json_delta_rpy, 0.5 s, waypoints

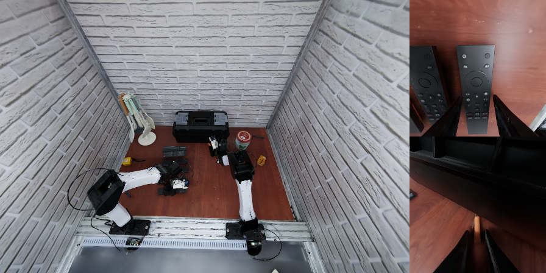R 545 -126 12, 74 46 -49, 52 -85 0, 28. L 201 110 22, 1 -7 -100, -99 -12 0, 55. Camera -112 -102 932, 63 2 -77, 3 -100 -1

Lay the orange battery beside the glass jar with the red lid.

{"right": {"position": {"x": -0.2, "y": -0.6, "z": -5.9}, "rotation": {"roll": 0.2, "pitch": 0.0, "yaw": 0.0}}, "left": {"position": {"x": 0.2, "y": 11.0, "z": 71.1}, "rotation": {"roll": -0.6, "pitch": -0.7, "yaw": 0.0}, "grip": 0.59}}
